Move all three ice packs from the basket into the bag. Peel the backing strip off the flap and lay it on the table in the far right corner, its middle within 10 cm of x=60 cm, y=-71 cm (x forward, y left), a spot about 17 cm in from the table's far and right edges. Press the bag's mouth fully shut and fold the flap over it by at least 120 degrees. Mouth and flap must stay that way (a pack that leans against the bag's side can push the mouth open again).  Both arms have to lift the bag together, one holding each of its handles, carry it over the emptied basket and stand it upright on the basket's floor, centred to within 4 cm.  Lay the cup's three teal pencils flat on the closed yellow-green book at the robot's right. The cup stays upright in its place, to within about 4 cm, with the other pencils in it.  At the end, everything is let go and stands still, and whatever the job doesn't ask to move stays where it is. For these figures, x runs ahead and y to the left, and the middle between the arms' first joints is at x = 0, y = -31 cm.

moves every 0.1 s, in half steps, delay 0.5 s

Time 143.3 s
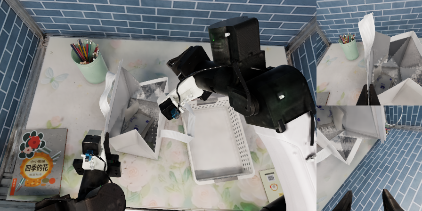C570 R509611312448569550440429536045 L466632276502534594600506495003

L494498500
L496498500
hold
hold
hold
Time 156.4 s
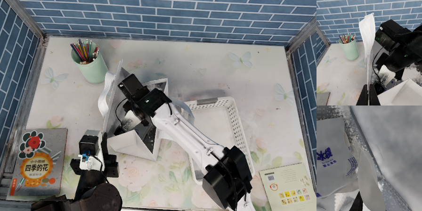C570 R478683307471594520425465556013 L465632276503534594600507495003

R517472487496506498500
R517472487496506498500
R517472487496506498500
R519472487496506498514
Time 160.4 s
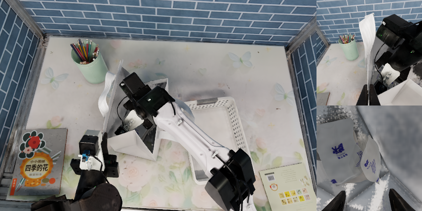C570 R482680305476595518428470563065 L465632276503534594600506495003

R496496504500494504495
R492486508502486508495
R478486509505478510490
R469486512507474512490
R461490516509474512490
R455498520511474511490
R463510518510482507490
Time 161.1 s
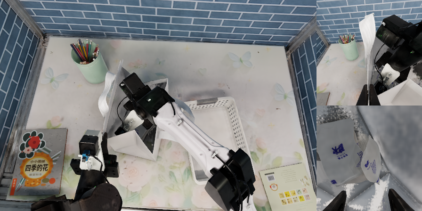C570 R482680305476595518427470562062 L465632276503534594600506495003

R473518513510488507490
R481520511510492505490
R486522509508496506490
R490516509506498504490
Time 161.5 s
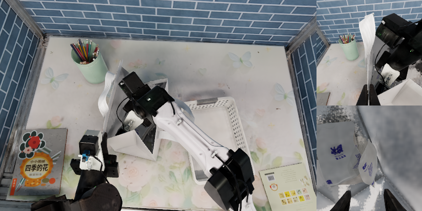C570 R479680305472594517422467553047 L465632276503534594600507495003

R489508513506498506490
R489504513506498504490
R489506513506500504490
R489506513506500504490
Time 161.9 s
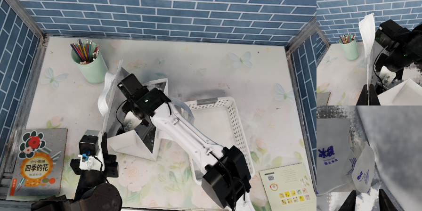C570 R477684306470594518419465547032 L465632276503534594600507495003

R491506513506500504492
R495506512506502504494
R499506510506504502495
R506508508504508498500
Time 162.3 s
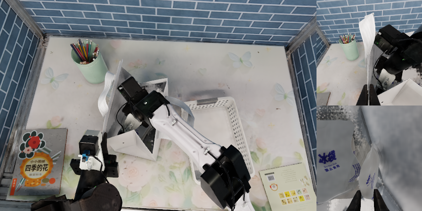C570 R477686306470594518419465547017 L465632276503534594600507495003

R512510505502512496500
R520512501500516492500
R526514499497518490500
R528514495495520490500
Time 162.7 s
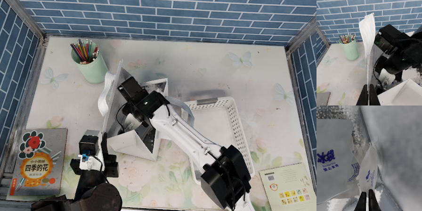C570 R477686306470593519419464546002 L465632276503534594600507495003

R532514490493522490500
R531512488493522490500
R531510488493522488500
R528508491493518490500
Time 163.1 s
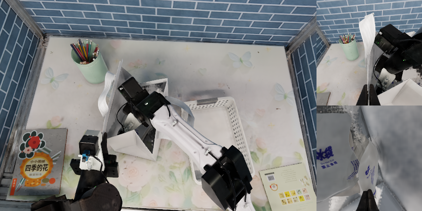C570 R478686307472593522420464549000 L465632276503534594600507495003

R524506491494516492500
R518504493496512494500
R512504493498508496500
R510492497
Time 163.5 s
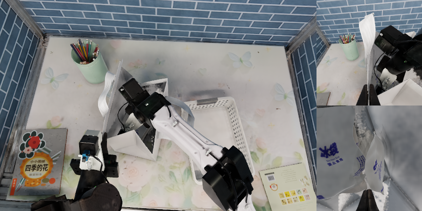C570 R481687307477595523423468556000 L465632276503534594600507495003

R508484502498504502500
R506470502498502504500
R500456502500502508500
R496442502503500510500
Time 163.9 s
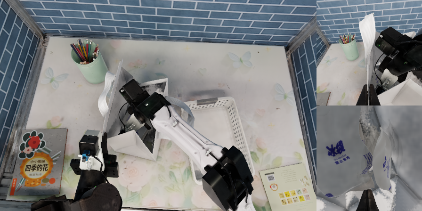C570 R483688306482596523425472560000 L465632276503534594600507495003

R492428506505498512500
R490428509505498514500
R491432511507500514500
R492440508507500512500
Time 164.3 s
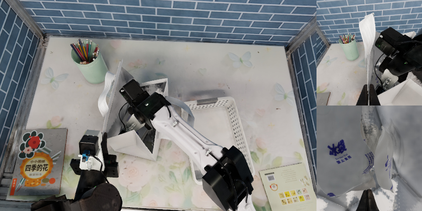C570 R484688306483596522426473561000 L465632276503534594600507495003

R494444508507500512500
R494444508507500512500
R494444508507500512500
R494448508507500510500
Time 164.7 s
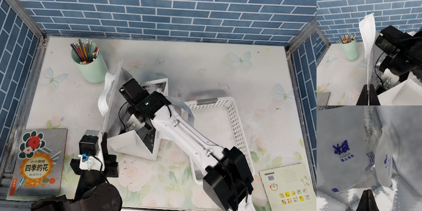C570 R484686305483596521425473561000 L465632276503534594600507495003

R496458508504500508500
R498474506
hold
R502516496
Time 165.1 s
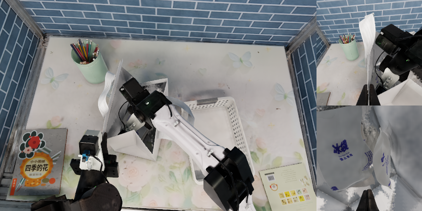C570 R484685305482596521426472561000 L465632276503534594600507495003

R500522494
R500520496
R500520496
R500520496
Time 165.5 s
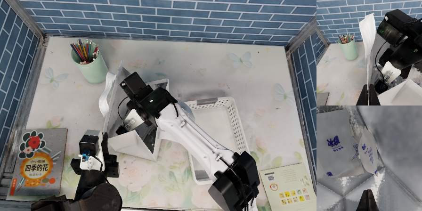C570 R483677307476594525428466560000 L465632276503534594600506494003

R500518496
R500518496
R500518498
R500518498
R502518498
R502516498
R502512500
R500508500
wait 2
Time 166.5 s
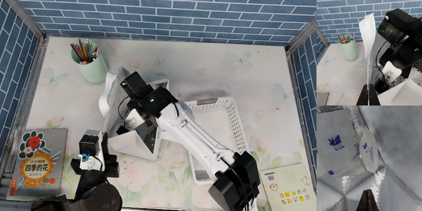C570 R483677307477594524427467560000 L465632276503534594600506494003

hold
hold
R494508496496500502500
R485518491492498502500
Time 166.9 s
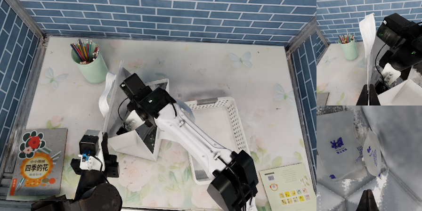C570 R483679306478595522427469560000 L465632276503534594600506494003

R483526489490498503500
R483530489490500503500
R488522493494500504500
R490514497496502504500
R492514498
R494518500
R496516500
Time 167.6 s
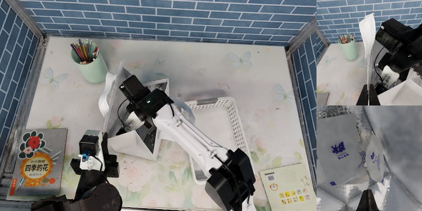C570 R483683305479596519426471561000 L465632276503534594600506494003

R498510500
R502506502498508500500
R510508501498512498500
R518510501498514496500
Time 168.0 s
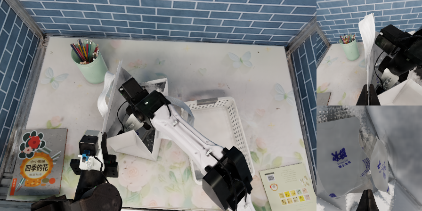C570 R482686304478596518425472560000 L464632276502534594600508495003

R526512501498516492500
R532512500497510488500
R534510498495504484500
R534508498493498482500
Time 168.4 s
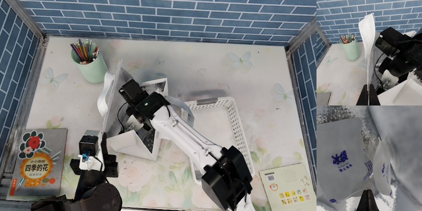C570 R482688303479596517426473561000 L464632276502534594600508495003

R534506498493494480500
R526504503495494482500
R522502505495496486500
R520500505497498490500
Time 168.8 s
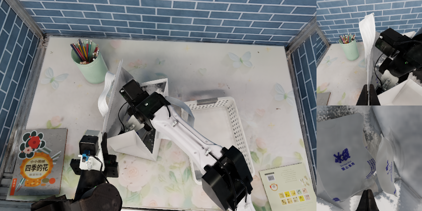C570 R483688303481597517427474564000 L465632276503534594600507495003

R518498505500500492500
R514486505502504494500
R510476505502506496500
R506462506504510498500
